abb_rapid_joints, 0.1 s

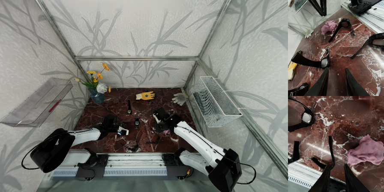R joints 35 67 50 -57 2 9, 198 -174 127, 24 14 -96, 43 -90 -2, 31. L joints -27 83 21 19 47 67, 200 64 69, 10 -87 -48, -87 16 -47, 36. Camera -53 -58 800, 64 0 -77, 0 -100 0
T_ROB_R: MoveAbsJ [34.7,66.7,50.5,-57.1,1.7,8.7], vmax, fine, tool0;
T_ROB_R: g_MoveTo 31.3;
T_ROB_L: MoveAbsJ [-27.1,82.6,20.5,19.0,46.6,66.9], vmax, fine, tool0;
T_ROB_L: g_MoveTo 35.7;

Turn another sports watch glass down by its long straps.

T_ROB_R: g_MoveTo 31.6;
T_ROB_L: MoveAbsJ [-28.2,77.3,23.0,-7.1,53.1,74.4], vmax, fine, tool0;
T_ROB_L: g_MoveTo 36.7;
